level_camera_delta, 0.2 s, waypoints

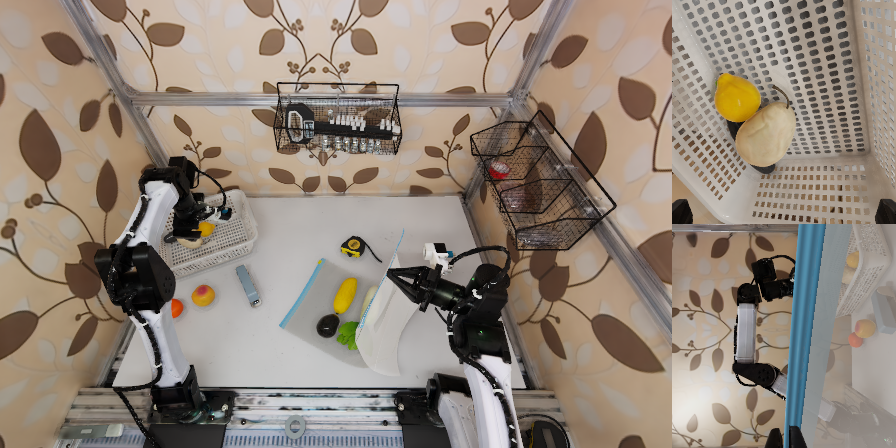R 120 568 322, -89 3 45, 3 100 -1, 3. L -433 704 571, -20 95 22, 9 25 -97, 92. Camera 882, 0 78 63, 100 1 0

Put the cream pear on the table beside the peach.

R500500500500500500497 L468520518503513506501
